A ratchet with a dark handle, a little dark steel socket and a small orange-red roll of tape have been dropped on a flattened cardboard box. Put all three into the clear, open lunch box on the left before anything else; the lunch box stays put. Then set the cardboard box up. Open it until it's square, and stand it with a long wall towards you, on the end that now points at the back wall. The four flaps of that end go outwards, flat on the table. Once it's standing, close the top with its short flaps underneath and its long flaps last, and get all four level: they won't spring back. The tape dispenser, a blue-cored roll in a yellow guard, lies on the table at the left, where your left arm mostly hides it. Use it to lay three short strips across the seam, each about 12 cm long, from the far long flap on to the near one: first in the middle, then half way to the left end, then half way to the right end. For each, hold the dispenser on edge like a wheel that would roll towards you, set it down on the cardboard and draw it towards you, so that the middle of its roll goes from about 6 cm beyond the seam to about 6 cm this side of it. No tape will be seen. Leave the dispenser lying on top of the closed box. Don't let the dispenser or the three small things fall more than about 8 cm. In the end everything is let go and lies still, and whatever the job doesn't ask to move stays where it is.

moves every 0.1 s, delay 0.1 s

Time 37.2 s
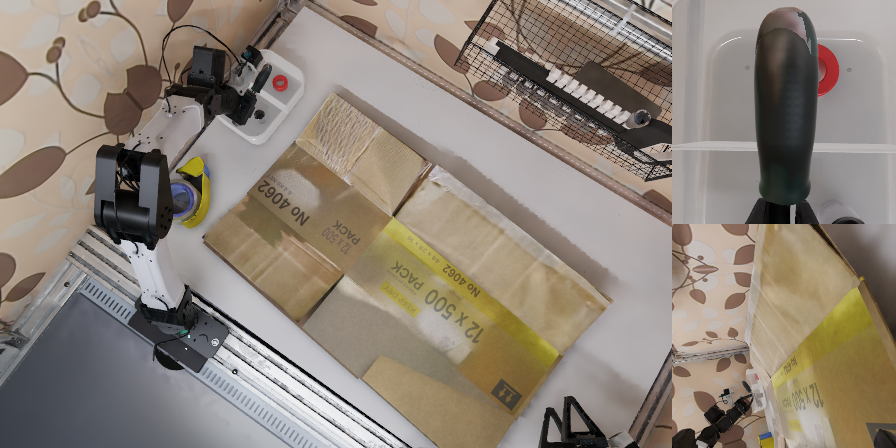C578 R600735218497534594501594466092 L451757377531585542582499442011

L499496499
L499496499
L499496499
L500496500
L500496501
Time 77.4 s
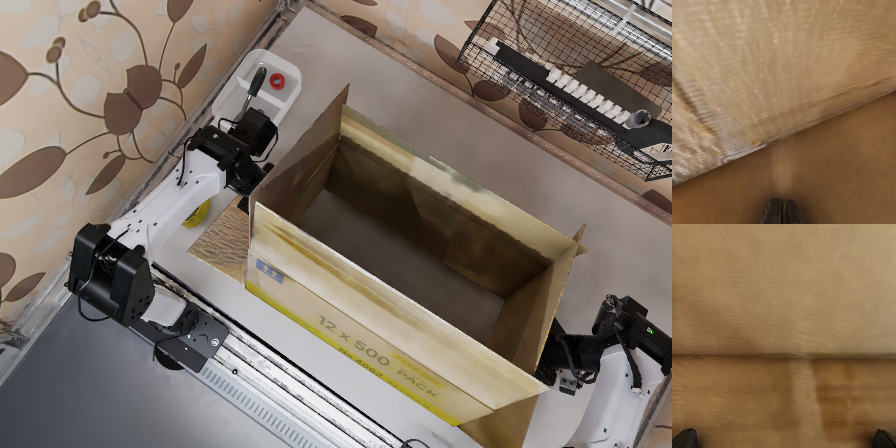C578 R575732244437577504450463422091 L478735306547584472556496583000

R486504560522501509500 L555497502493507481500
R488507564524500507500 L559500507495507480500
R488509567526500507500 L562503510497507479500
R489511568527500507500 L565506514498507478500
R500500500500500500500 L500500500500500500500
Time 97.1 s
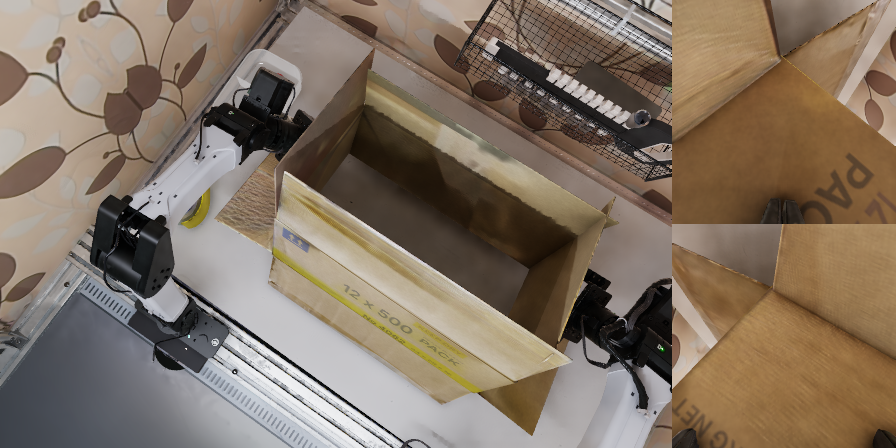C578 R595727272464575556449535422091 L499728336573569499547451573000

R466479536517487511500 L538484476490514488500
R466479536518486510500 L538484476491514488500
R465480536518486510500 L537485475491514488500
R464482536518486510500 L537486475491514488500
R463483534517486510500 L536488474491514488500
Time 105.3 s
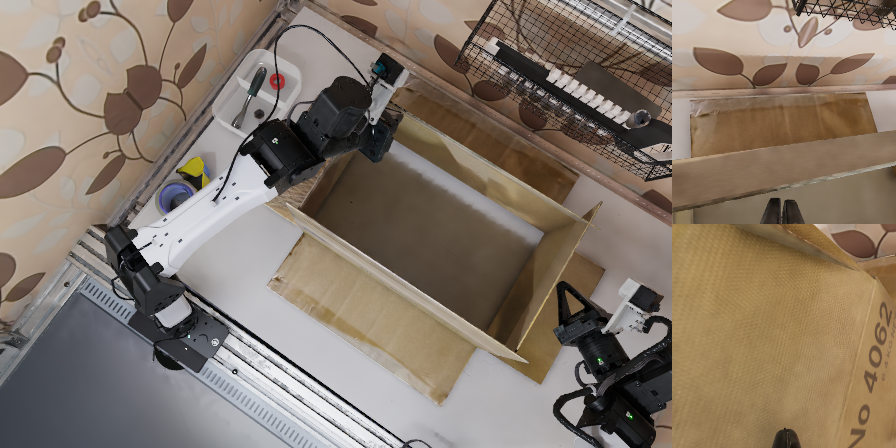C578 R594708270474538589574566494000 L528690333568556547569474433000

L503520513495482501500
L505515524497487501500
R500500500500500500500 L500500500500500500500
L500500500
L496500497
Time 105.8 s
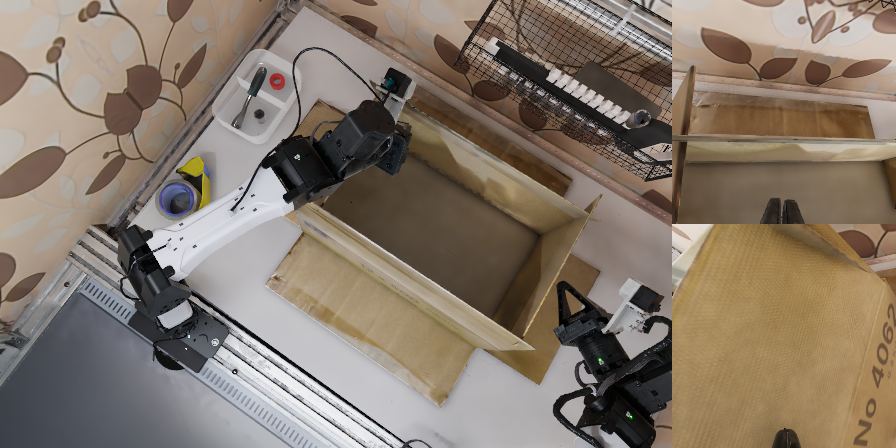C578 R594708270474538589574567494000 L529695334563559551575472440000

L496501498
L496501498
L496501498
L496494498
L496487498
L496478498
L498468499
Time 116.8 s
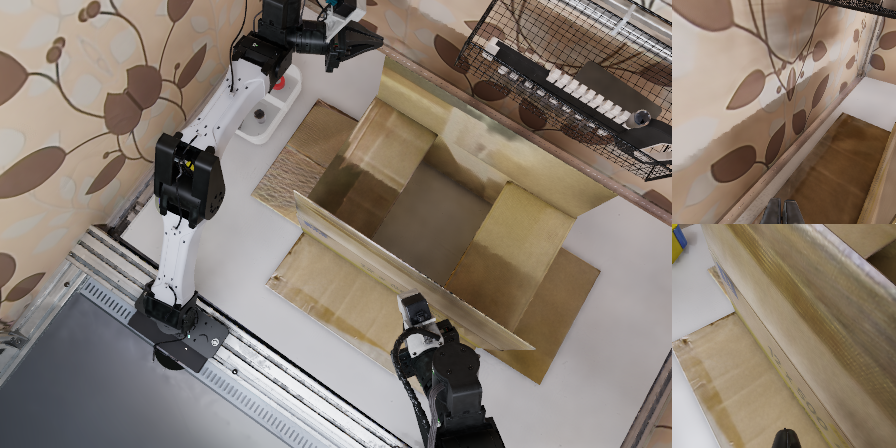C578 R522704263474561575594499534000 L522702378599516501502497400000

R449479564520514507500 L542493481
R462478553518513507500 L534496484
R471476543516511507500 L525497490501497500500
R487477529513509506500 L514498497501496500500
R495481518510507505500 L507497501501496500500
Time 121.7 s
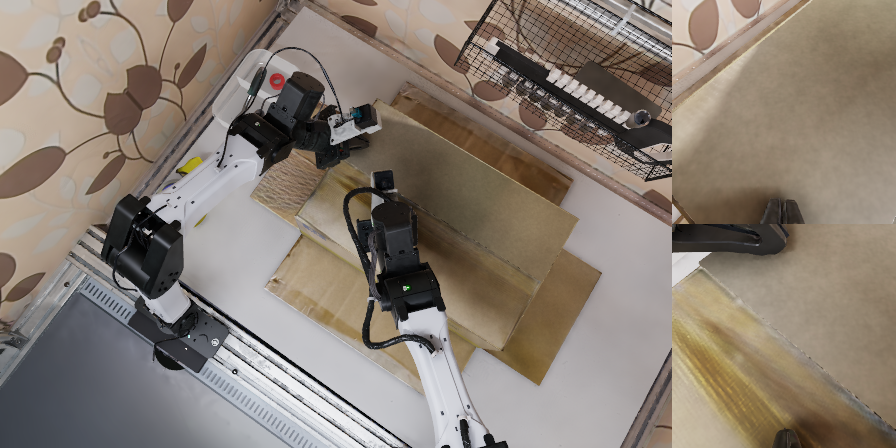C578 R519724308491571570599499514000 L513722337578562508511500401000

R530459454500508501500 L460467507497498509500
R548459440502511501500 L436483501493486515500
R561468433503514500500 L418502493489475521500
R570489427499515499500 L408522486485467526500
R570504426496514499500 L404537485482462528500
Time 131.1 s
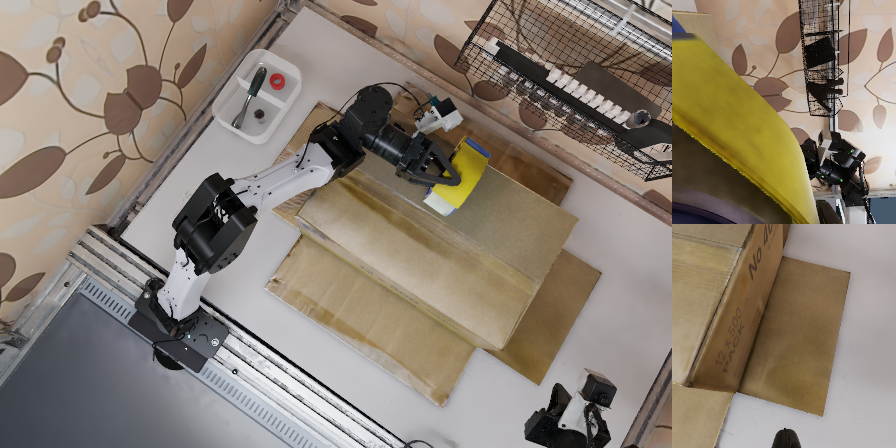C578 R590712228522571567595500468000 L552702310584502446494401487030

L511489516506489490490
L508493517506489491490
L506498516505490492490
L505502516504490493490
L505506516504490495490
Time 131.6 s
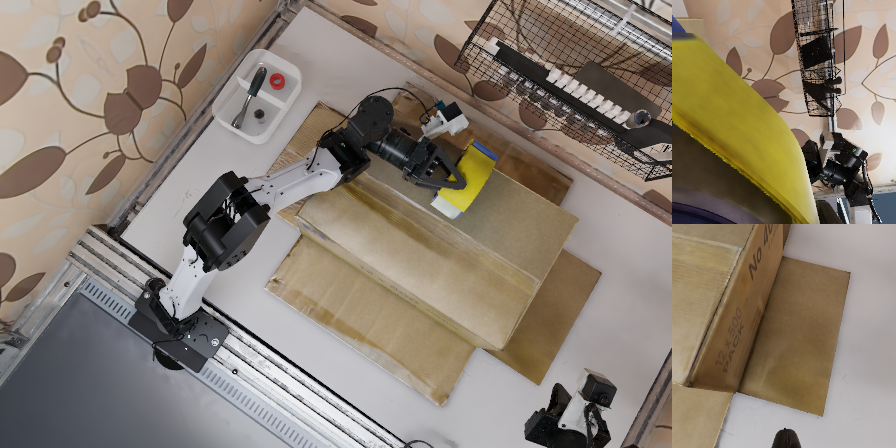C578 R590712228522571567595500468000 L553703310584499446489402485030

L506510517503490496490
L506510517502489497490
L507509517501489498490
L507509518501489499490
L508509518500489500490
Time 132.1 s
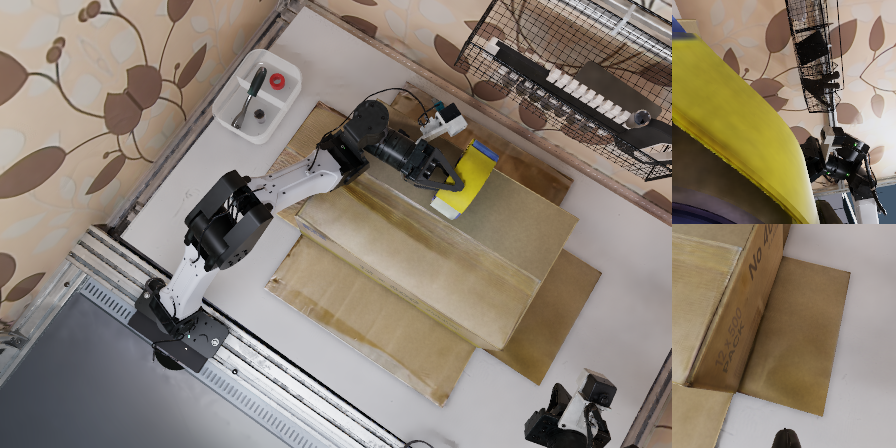C578 R590712228522571567595500468000 L553703310583497445485403483030

L508509518500489500490
L508509518500489500490
L508509518500489500490
L508509518500489500490
L508508517500489500490
L508508517500489500490
L508508517500489500490
L508508517500489500490
L508508517500489500490
L508508517500489500490
L504501513500489500490
L501493508500489500490
L503488511499489500490
L506483515498490501490
L507483517498491501490
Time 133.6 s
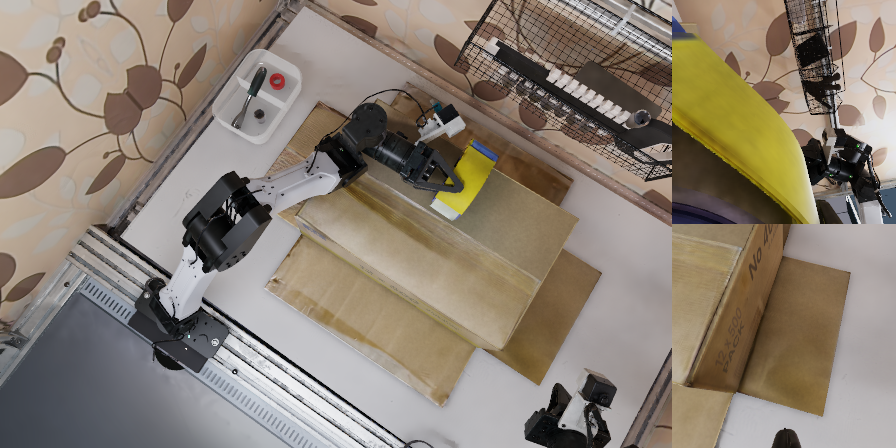C578 R590712228522571567595500468000 L552703309584497446485403481030

L509482520499491501490
L507485518500492499490
L506488517501492498490
L504491514502493497490
L504495513502493497490
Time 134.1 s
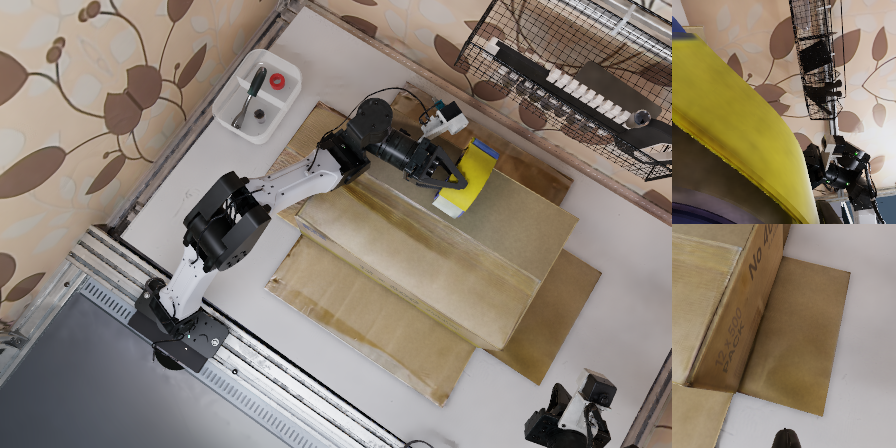C578 R590712228522571567595500468000 L554703311585499447489402484030

L504498513502493497490
L504501513502493497490
L504504513501493497490
L504507513501493498490
L504507513500492499490
L505506514500492500490
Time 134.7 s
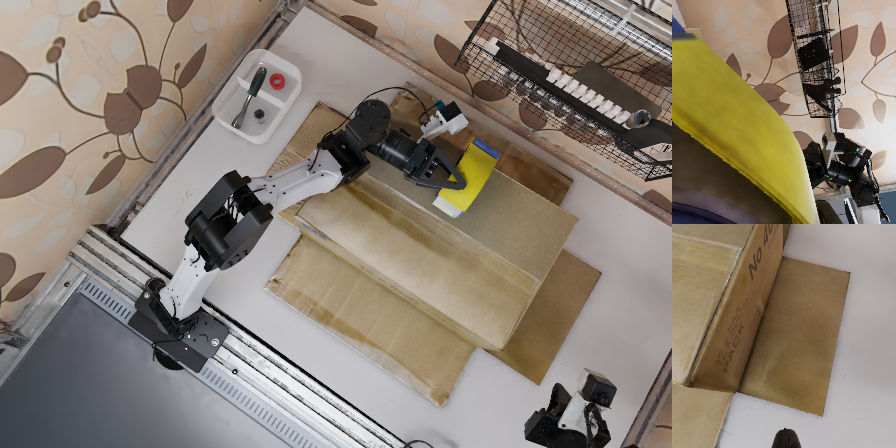C578 R590712228522571567595500468000 L553703310585497447485403482030

L505506514499492500490
L505506515499492500490
L505506515499492500490
L505506515499492501490
L505506515498492501490
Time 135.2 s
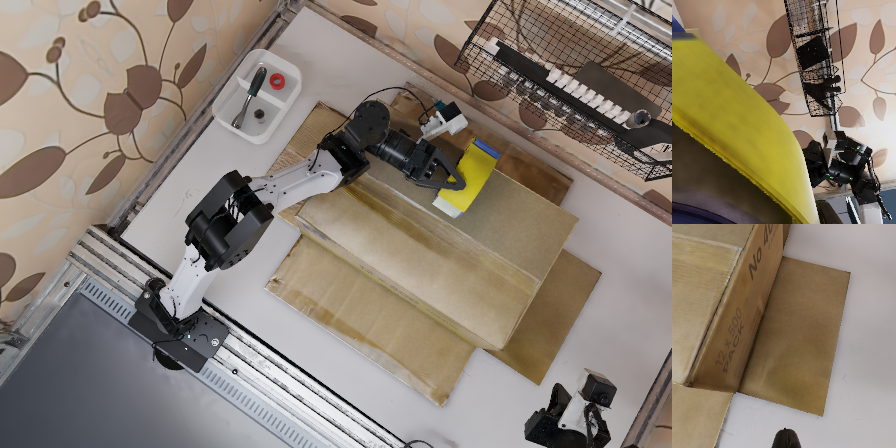C578 R590712228522571567595500468000 L553703310584497446485403481030

L505506515498492501490
L505506515498492501490
L505506515498492501490
L505506515498492501490
L505505514498492501490
L505505514498492501490
L505498514498492501490
L505491514498491501490
L505486514498491501490
L504481515498491501490
L504482515498491501490
L504482514499491500490
L503482513500492499490
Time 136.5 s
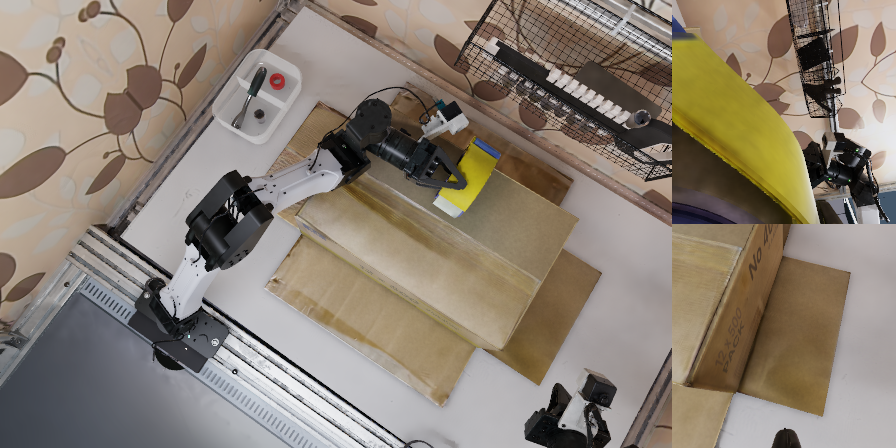C578 R590712228522571567595500468000 L554703311584498447486402483030

L503483513500492499490
L503483513500492499490
L503482513500492499490
L503483511501492498490
L502484510502493497490
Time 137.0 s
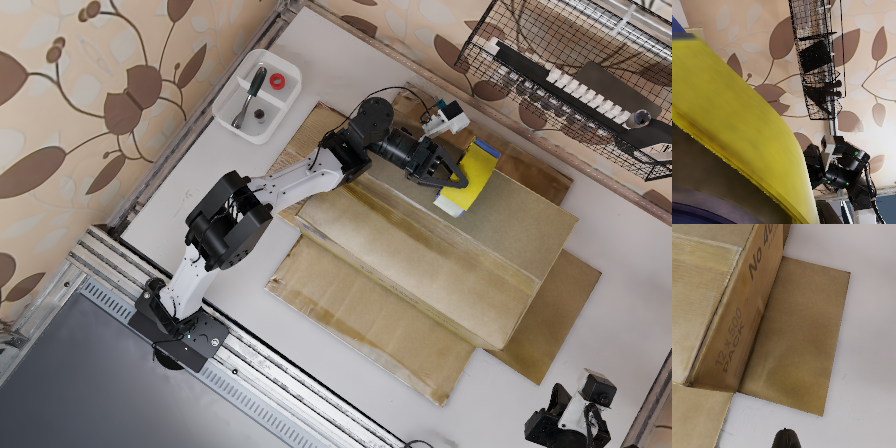C578 R590712228522571567595500468000 L554703311585499448489402485030

L501484509503494496490
L499485506503496496490
L497485501503500496490
L495486498503502496490
L493486494503505497490
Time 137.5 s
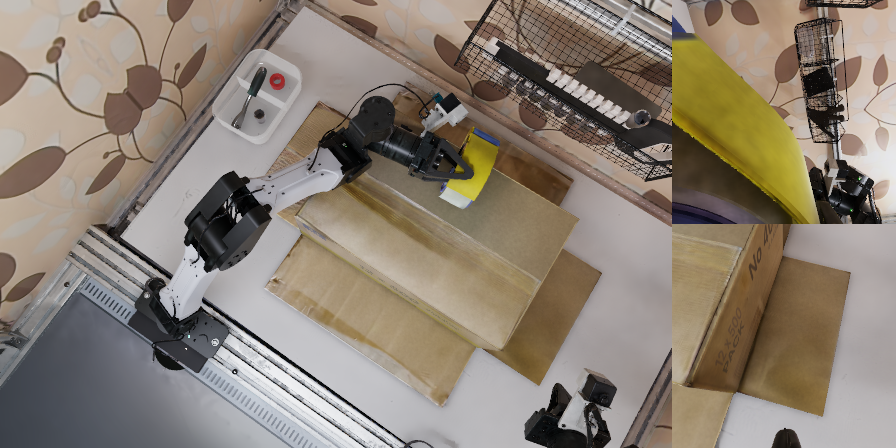C578 R590712228522571567595500468000 L556703316591499457491402484030

L494487490503506497490
L495487489503506497490
L496488489503505497490
L498490491502504497490
L499495494501503498490
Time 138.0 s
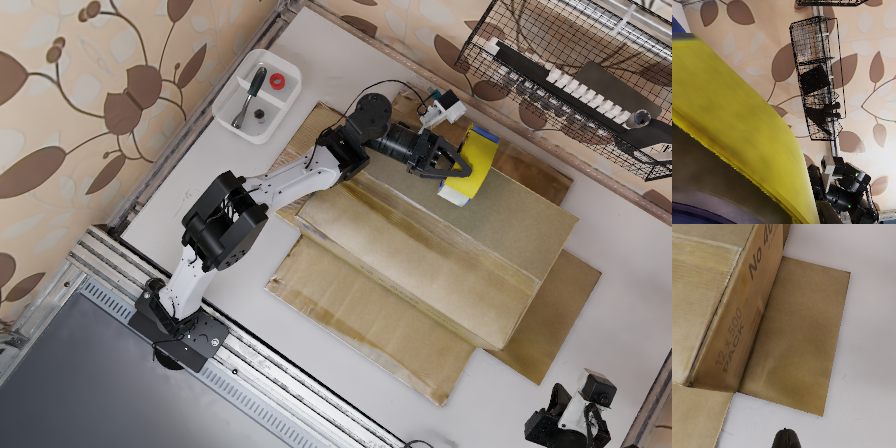C578 R590712228522571567595500468000 L555700315589498455488402482030

L500499497
L501503499
L502504500
L502504501
L501504502
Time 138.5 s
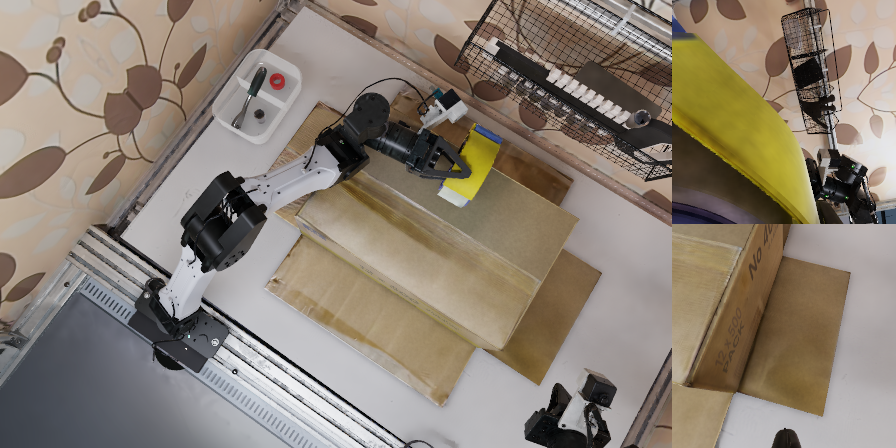C578 R590712228522571567595500468000 L554698314588497453486403481030

L501504501
L501504501
L501504501
L501504501
L501504501
L501507501
L501511501
L501516500
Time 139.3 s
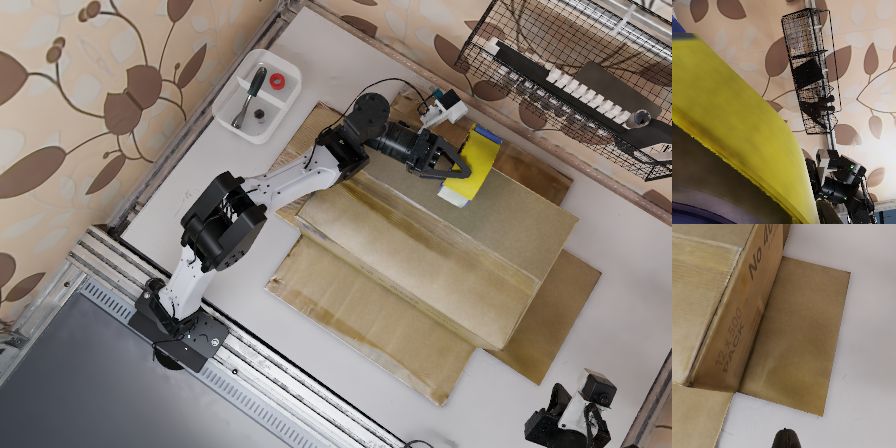C578 R590712228522571567595500468000 L554698314588497453486403481030

L501522500
L501527500
L501533501498500503490
L502532501497500504490
L502530502497500504490
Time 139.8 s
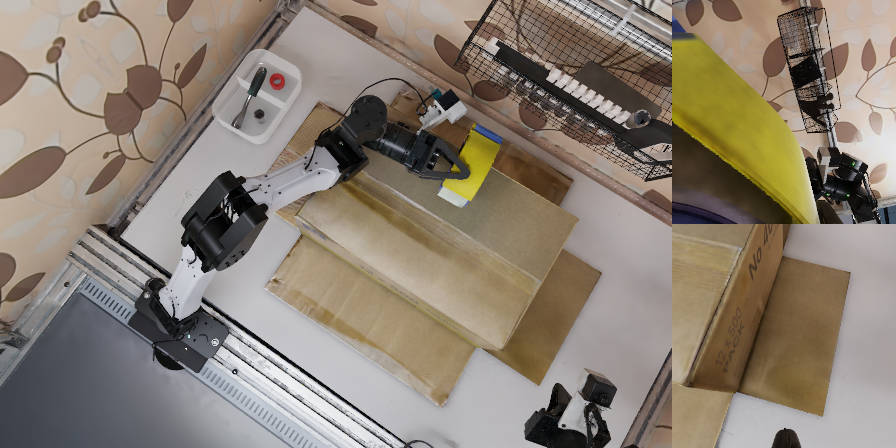C578 R590712228522571567595500468000 L554699314588495453484404479030

L502526501497500504490
L501524501497500504490
L501524501497500504490
L501524501497500504490
L501521501497500504490
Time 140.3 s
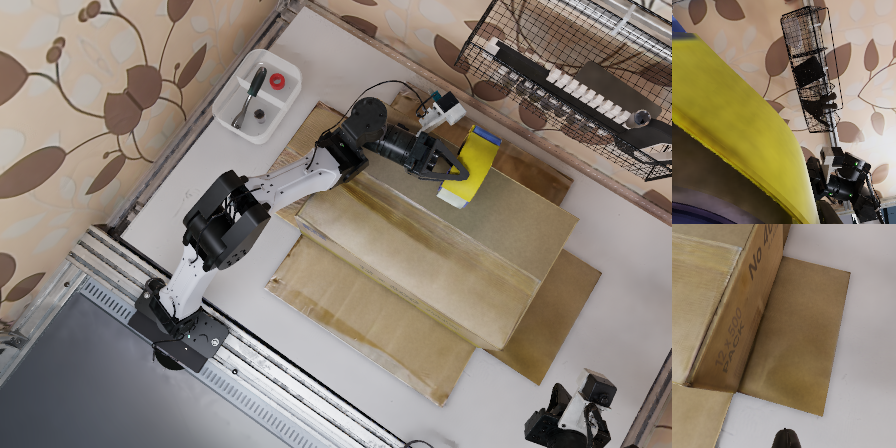C578 R590712228522571567595500468000 L554702314588496453485403480030

L501515501498500503490
L501509501
L501509501
L501509501
L501509501
L501509501
L501508501
L501508501
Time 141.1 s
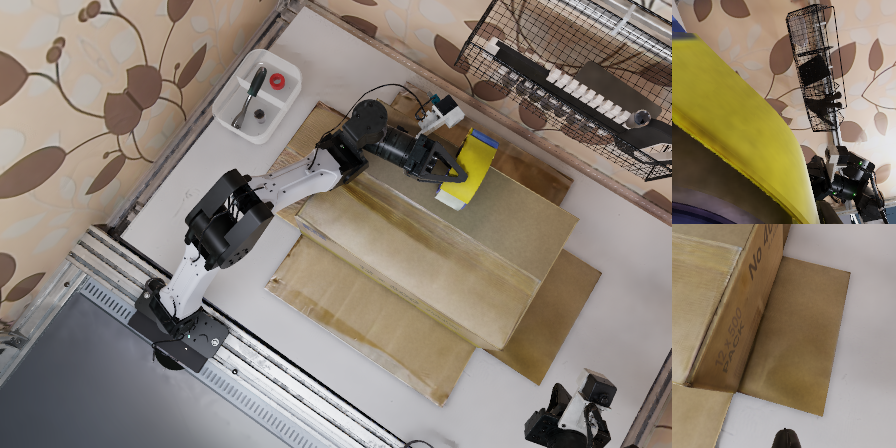C578 R590712228522571567595500468000 L554703314588496453485403480030

L501508501
L501508501
L501507501
L501507501
L501507501
L501507501
L501507501
L501507501
L501506501
L501506501
L501506501
L501505501
L501506501
L501505501
L501506501
L501506501
L501505501
L501505501
L498506497
L496507493
L491507486
L487507479497500503490
L481506470496501505490
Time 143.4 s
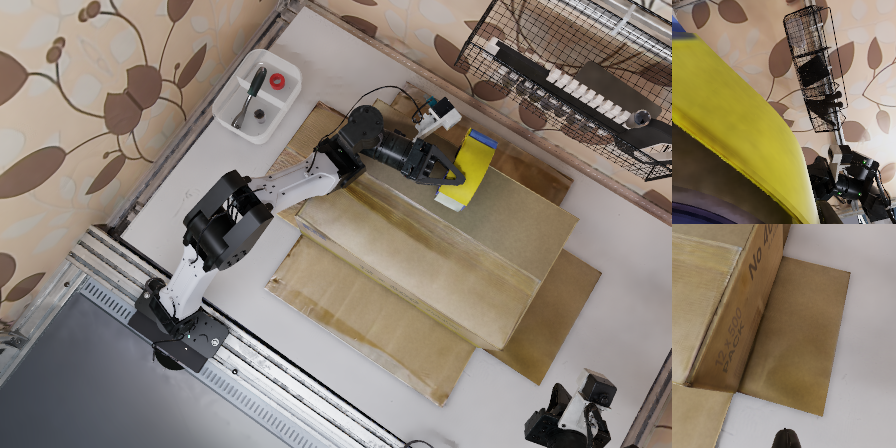C578 R590712228522571567595500468000 L553704312590494456482405476030

L475506462495503506490
L472506459495504506490
L471506459495504505490
L473506461495504505490
L474505464495504506490
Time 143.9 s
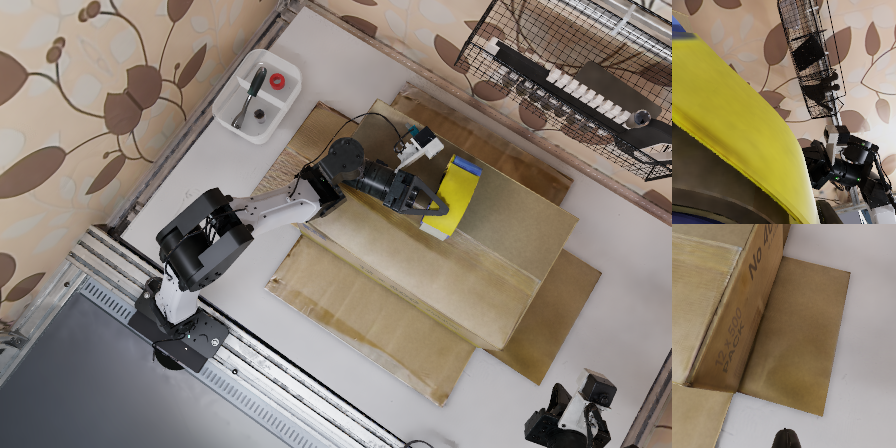C578 R590712228522571567595500468000 L544704297590494456482405476030

L478505471495503506490
L480505475495503506490
L482504480495503506490
L483504482495503506490
L487504488495503506490
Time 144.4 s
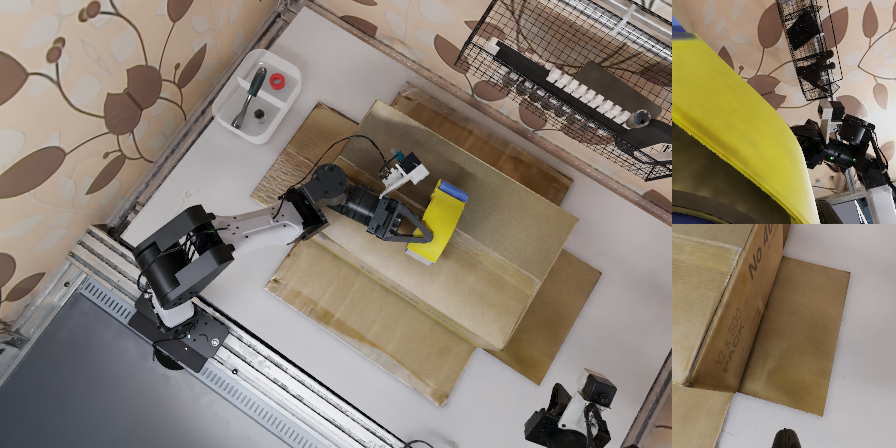C578 R590712228522571567595500468000 L539704288589494455482405476030

L490504493495502506490
L492504496495502506490
L492504497495502505490
L493504498495502505490
L493503498495502506490
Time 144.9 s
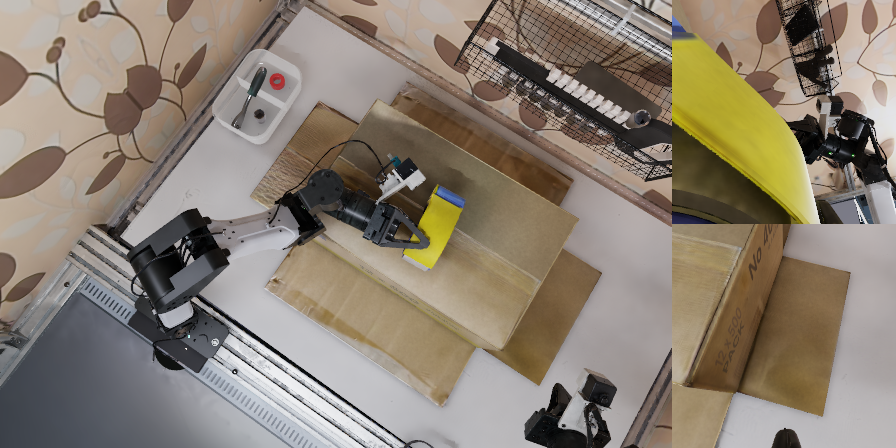C578 R590712228522571567595500468000 L538704286589494455481405476030

L493503499495502506490
L494504499495502506490
L494504499495502506490
L494503499495502506490
L494503499495502506490
L494503499495502506490
L493503498495502506490
L493503499495502506490
L494503499495502506490
L494491500495502506490
L495479501495502506490
L494470508495502506490
L493461515496502504490
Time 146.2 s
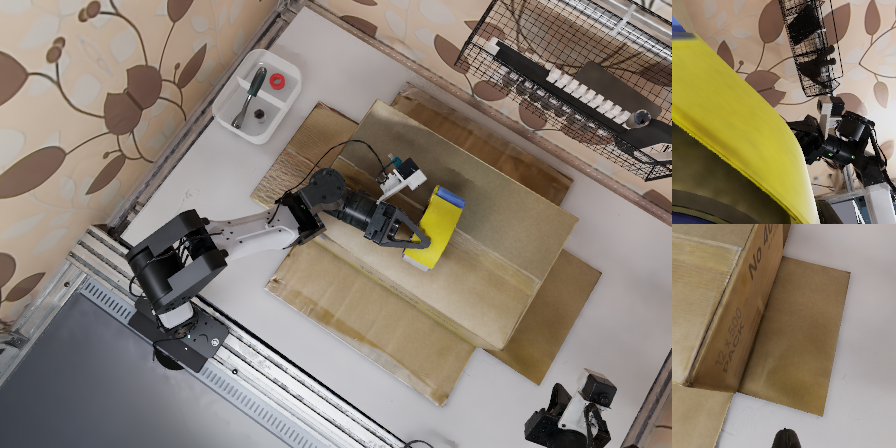C578 R590712228522571567595500468000 L539703286589497455486403479030

L488457531
L483454547
L480453563502501495490
L481450567505502492490
L482450559507504490490
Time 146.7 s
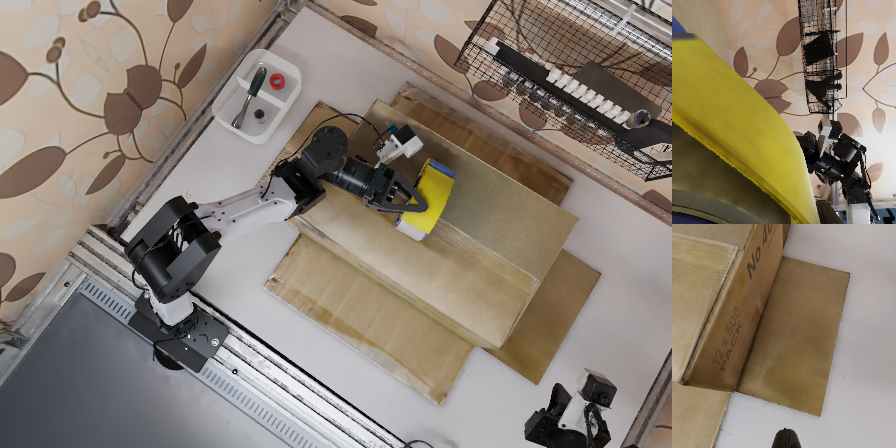C578 R590712228522571567595500468000 L536703307590502457497401489031

L483451551509505489490
L483453538511506489490
L484456529512506489490
L486461520513505489490
L487465515513503489490
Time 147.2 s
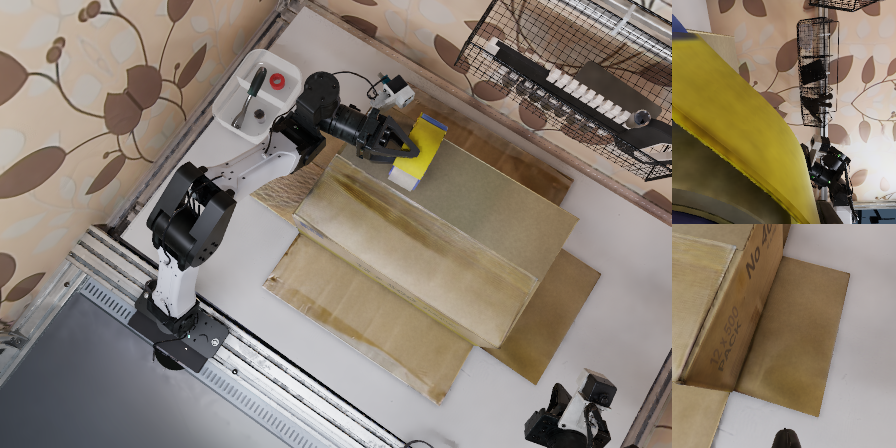C578 R590712228522571567595500468000 L534703325589500454496400493031

L488471511513502489490
L488477511512499490490
L489483511511498490490
L490490512510497491490
L490495512509496492490
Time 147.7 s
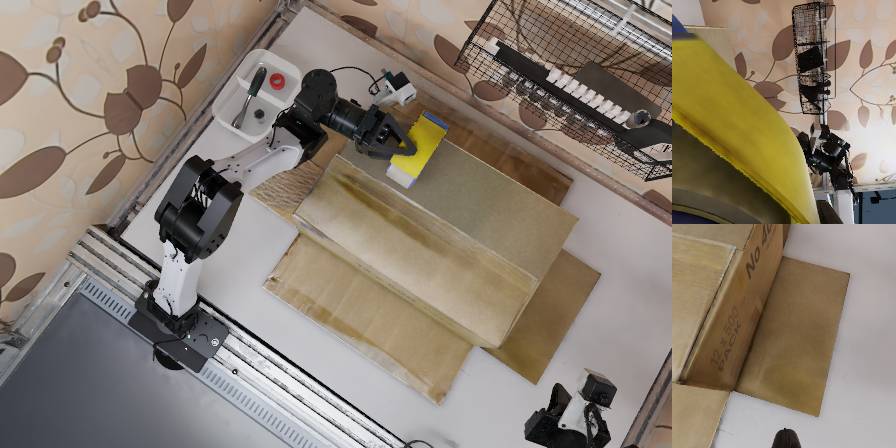C578 R590712228522571567595500468000 L533703325586498449492401489031

L491501513508495493490
L493505514506495495490
L494509515505494496490
L495508516503494497490
L495507517502493498490
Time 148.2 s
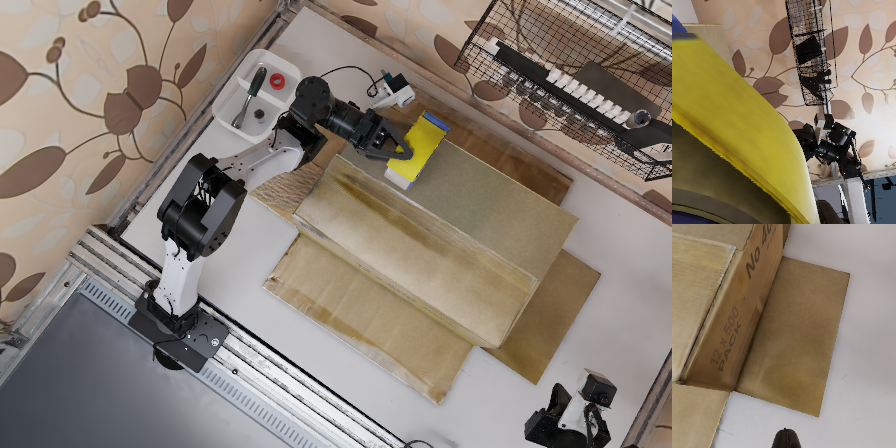C578 R590712228522571567595500468000 L531703323585497447486403482031

L496507518501493499490
L496507518500493499490
L496506518500493499490
L496506519500493499490
L496506519500493499490
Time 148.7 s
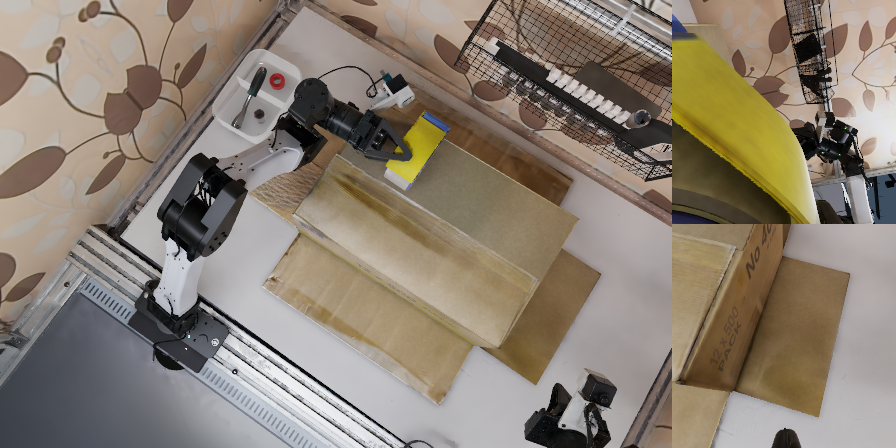C578 R590712228522571567595500468000 L531703323585497447485403482031

L496506519500493499490
L496506519500493499490
L497506519499493499490
L497506519499493500490
L497506519499493500490
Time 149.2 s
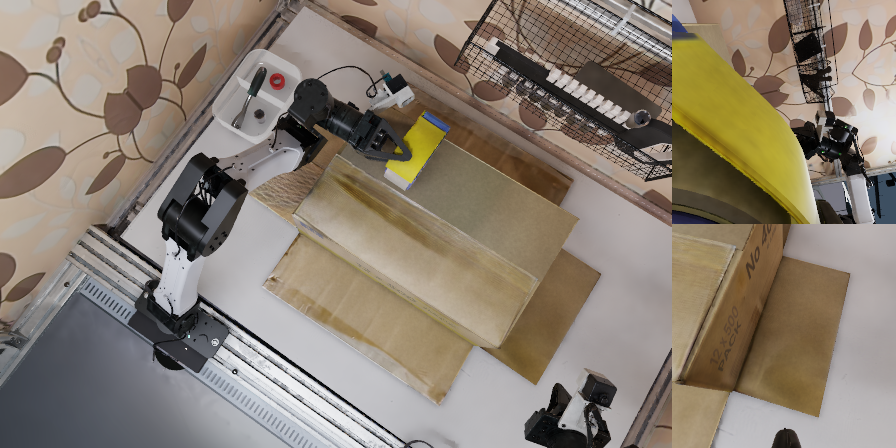C578 R590712228522571567595500468000 L531703323585497447485403481030

L497506519499493500490
L497506519499493500490
L495497517499493500490
L493487515499493500490
L495483519499493500490
L498479523499493500490
L498480523500493499490
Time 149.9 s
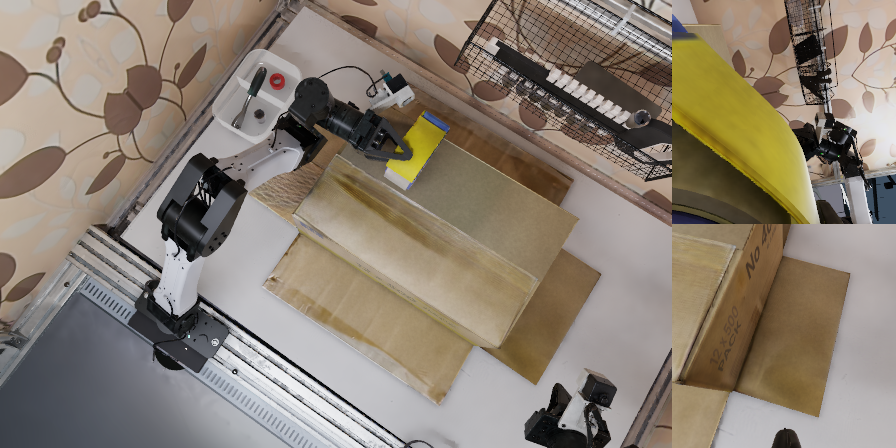C578 R590712228522571567595500468000 L532703324585498447488402484030

L497482522502493497490
L496483520505493496490
L495483519506493495490
L495483519506493495490
L494483518507493494490
